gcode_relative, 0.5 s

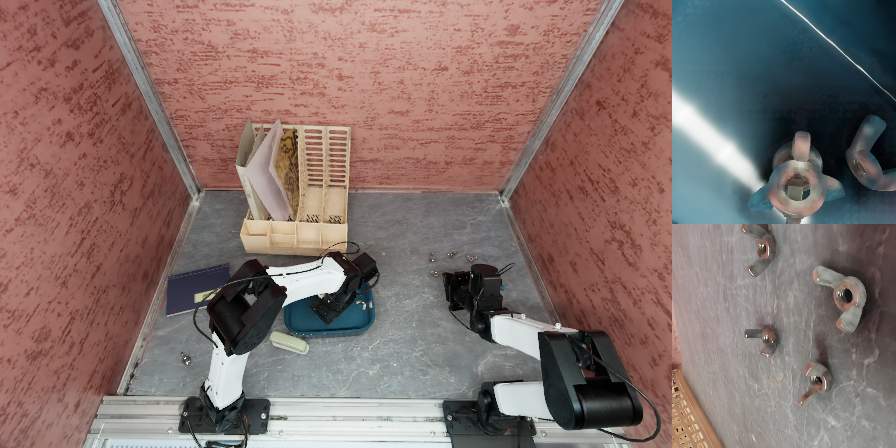R 338 -266 68, 79 15 -59, -58 -11 -81, 13. L 254 67 35, 11 16 -98, 71 -71 -3, 54. Camera -135 51 896, 63 0 -78, 1 -100 0

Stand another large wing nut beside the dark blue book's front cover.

T1 G91 G1 X0.0 Y0.0 Z0.0 A0.0 B0.0 C0.0 S14.0
T2 G91 G1 X-2.7 Y2.3 Z-7.4 A0.4 B0.5 C0.1 S52.9
